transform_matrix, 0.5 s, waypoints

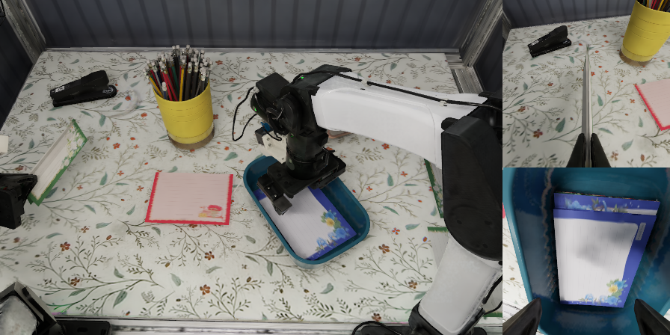R 240 -110 93, -2 -2 -100, 59 -80 0, 88. L 234 359 143, 83 -23 -50, -26 -97 1, 4. Camera -129 -41 704, 57 3 -82, 2 -100 -2
right matrix: 0.804 0.594 -0.024 0.240 0.593 -0.805 -0.015 -0.110 -0.028 -0.002 -1.000 0.093; gripper: 0.088
left matrix: 0.489 -0.258 0.833 0.234 -0.124 -0.966 -0.227 0.359 0.863 0.007 -0.505 0.143; gripper: 0.004

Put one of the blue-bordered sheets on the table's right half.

right matrix: 0.848 0.530 -0.011 0.238 0.530 -0.848 -0.017 -0.126 -0.018 0.009 -1.000 0.095; gripper: 0.089
left matrix: 0.495 -0.260 0.829 0.234 -0.127 -0.966 -0.227 0.359 0.860 0.007 -0.511 0.144; gripper: 0.000
